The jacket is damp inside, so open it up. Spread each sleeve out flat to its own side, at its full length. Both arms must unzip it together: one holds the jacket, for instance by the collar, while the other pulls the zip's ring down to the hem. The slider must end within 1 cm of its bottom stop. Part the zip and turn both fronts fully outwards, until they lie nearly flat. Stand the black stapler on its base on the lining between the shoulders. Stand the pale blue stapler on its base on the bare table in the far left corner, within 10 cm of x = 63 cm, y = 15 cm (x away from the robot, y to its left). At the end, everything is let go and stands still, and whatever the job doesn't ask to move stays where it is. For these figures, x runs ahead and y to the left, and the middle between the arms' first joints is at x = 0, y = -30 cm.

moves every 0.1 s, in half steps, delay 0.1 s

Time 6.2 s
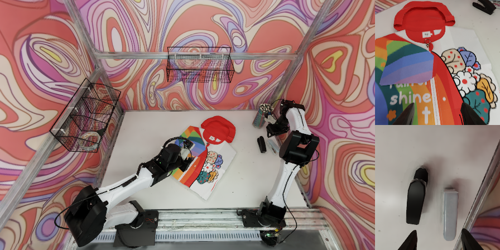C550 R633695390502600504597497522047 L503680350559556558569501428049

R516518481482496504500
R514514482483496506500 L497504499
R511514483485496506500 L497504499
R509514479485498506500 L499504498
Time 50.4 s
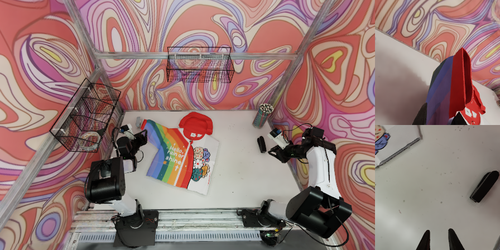C550 R606672349466582547581501558019 L437681389527516595578438488025

R499504498 L533622481446518503533
R499504498 L528634479439514508521
R499504498 L525646471433510515519
R499504498 L528652466426508519508
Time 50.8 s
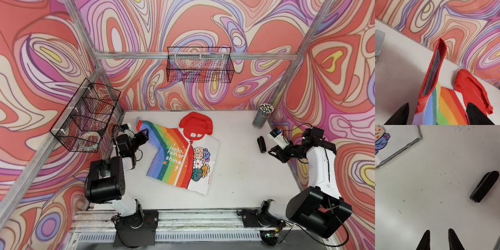C550 R606672349466582547581501558019 L434685391523526594580441497063

R499504498 L535638461437512513505
L541622444446518505500
L541612429454522498500
L541602422460522496500
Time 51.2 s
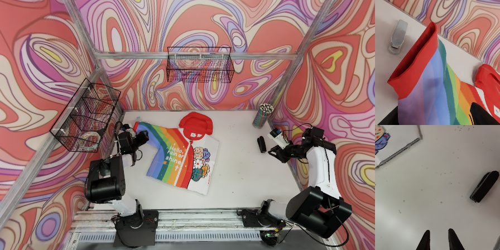C550 R606672349466582547581501558019 L431692391514541590585448510069

L543596422463524493500
L543596428465524492500
L545594434467524491500
L550592434466526489500
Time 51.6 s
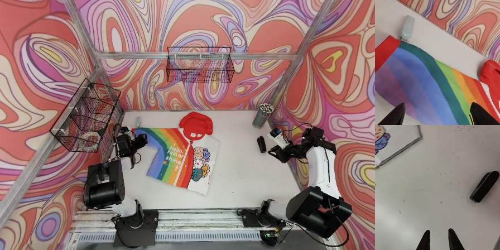C550 R606672349466582547581501558019 L430693387512543589586450513069

L553588435468526489500
L551584438468526489500
L554586439467526487500
L556588445467526487500
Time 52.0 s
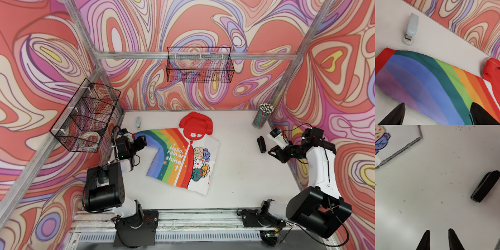C550 R606672349466582546581501558019 L428694384511544589586452514069

L557588448469528486500
L558588450469528486500
L559584452469528486500
L560582454469526486500
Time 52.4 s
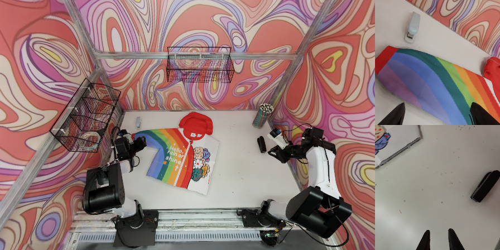C550 R606672349466582546581501558019 L428694383511545589587452514069

L560582454469526486500
L555576460472524487500
L546560468476520488500
L537540480483516489500
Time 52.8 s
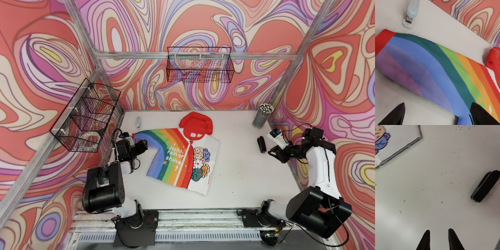C550 R606672349466582546582501558019 L431700379516551585586451513069

L527520486491512493500
L515508494496506495500
L506504498
hold
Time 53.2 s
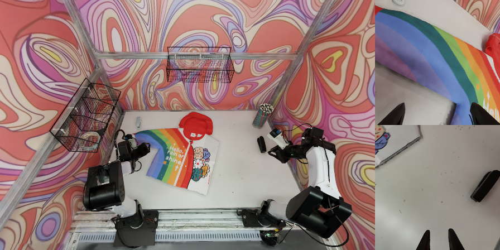C550 R606672348466582546582501558019 L435704377523555580585448511069

hold
hold
hold
L496498501
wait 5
L508490499501510513500
L516482496503520525500
L526474495503530537500
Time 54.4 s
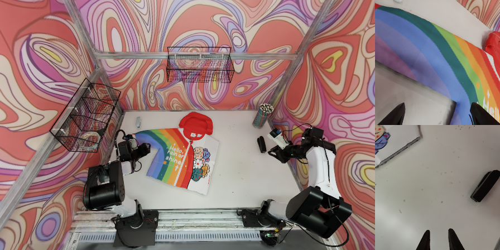C550 R606672348466582546582501558019 L436705376524556579586449510069

L528462496507536542500
L528456500509538546500
L525458499507540547500
L526464496505540547500
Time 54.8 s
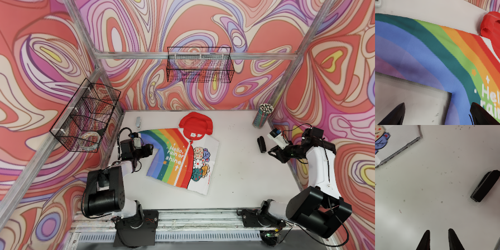C550 R606672348466582546582501558019 L440702375527559576593465494069

L528466494506540549500
L529470491506540549500
L529472491506540549500
L547474493502528538500
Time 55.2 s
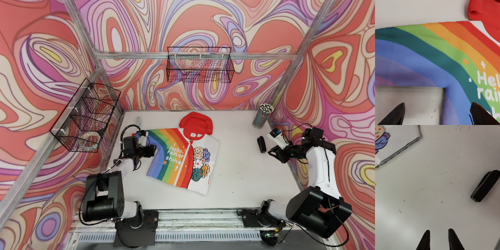C550 R606672348466582546582501558019 L445698374529564571596486474069

L566474494498518529500
L569476495496510519500
L566478499496502512494
L563482502497494508494
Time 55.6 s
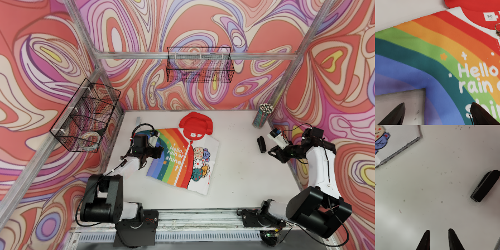C550 R606672348466582546582501558019 L457697373530569566592498461068

L572484503496492506494
L552486506497490503500
L548492508495488504493
L554494507493486505494
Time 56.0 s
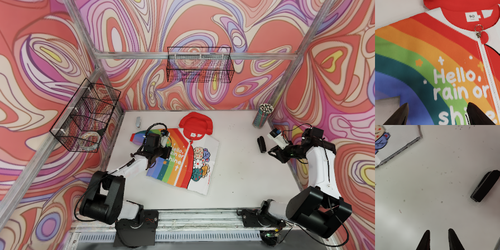C550 R606672348466582546582501558019 L469697371529571564591500459061

L573494507493490505500
L556492507494490502500
L552494506494488502495
L555494505494488502495
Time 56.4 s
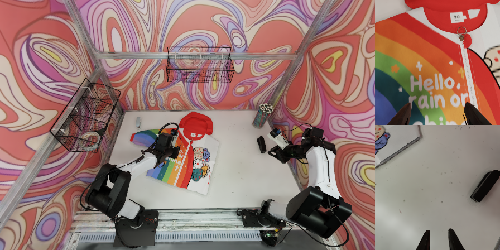C550 R606672348466582546582501558019 L481698371527574561592500460055

L574494504493490503500
L556494502494492502500
L553494504495490504494
L556496502493488505494
